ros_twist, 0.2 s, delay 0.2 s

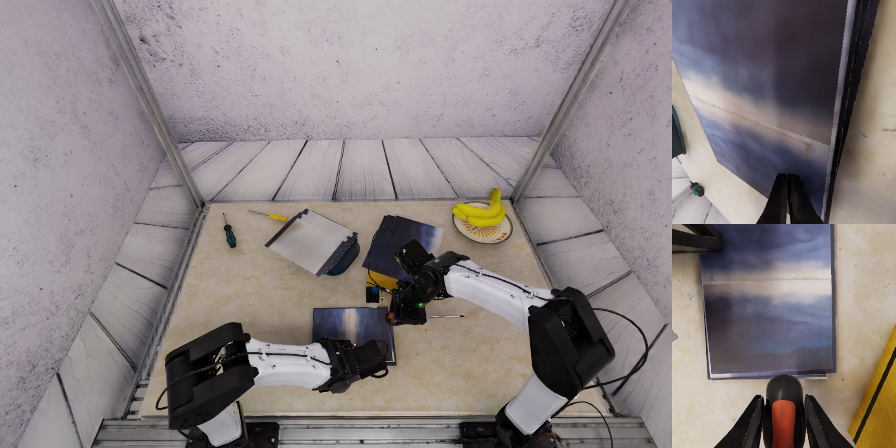R 263 -78 77, 0 36 -93, 100 -3 -1, 30. L 189 76 23, 57 5 -82, -82 5 -56, 0. Camera -130 58 880, 66 1 -75, 0 -100 -2

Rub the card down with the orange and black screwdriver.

right_twist: {linear: {x: -0.004, y: -0.123, z: -0.058}, angular: {x: 0.08, y: 0.01, z: -0.30}}
right_gripper: {position: 0.000}
left_twist: {linear: {x: 0.022, y: -0.075, z: 0.150}, angular: {x: -0.76, y: 0.15, z: 0.32}}
left_gripper: {position: 0.000}
